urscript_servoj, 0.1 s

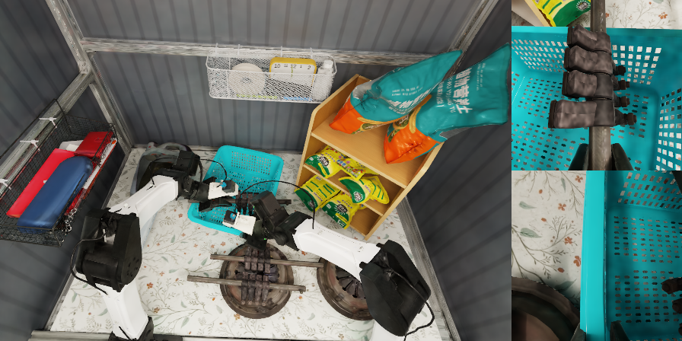R joints 44 108 74 -19 -13 -33, 312 61 101, 24 57 -78, 97 -19 16, 16. L joints -9 109 81 -38 43 75, 407 121 130, 17 -73 -66, -98 -4 -21, 16. Camera -47 17 871, 62 2 -78, 6 -100 2
servoj([0.7754, 1.8822, 1.2972, -0.3403, -0.2235, -0.5790]) # right
rq_move(210) # right
servoj([-0.1608, 1.9056, 1.4121, -0.6630, 0.7545, 1.3029]) # left
rq_move(211) # left

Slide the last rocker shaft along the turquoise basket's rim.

servoj([0.6859, 1.8761, 1.3143, -0.4467, -0.3458, -0.7555]) # right
rq_move(225) # right
rq_move(255) # left
